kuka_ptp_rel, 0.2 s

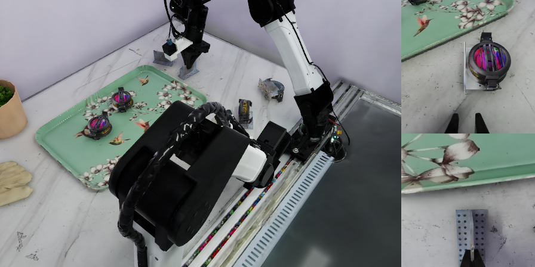R joints -6 133 110 -66 -15 -90, 451 -294 39, 3 26 -97, 100 -9 1, 2. L joints -88 101 49 -12 -51 -47, 138 -41 60, 78 -26 -57, -41 -90 -15, 11. Camera -127 331 648, 43 -51 -75, -76 -65 1

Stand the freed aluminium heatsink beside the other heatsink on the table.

R: GRIP(0.0)
L: PTP_REL {A1 0.02, A2 -0.03, A3 -0.02, A4 0.05, A5 0.02, A6 0.02}
L: GRIP(11.2)
